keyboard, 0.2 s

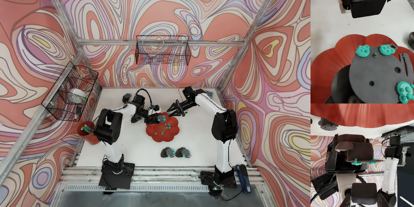R 92 704 465, -88 40 -25, 28 0 -96, 30. L 16 782 466, 84 54 -6, -4 -6 -100, 56. Camera 895, 0 79 61, 100 0 0

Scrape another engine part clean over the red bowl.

R> x30 L> x40
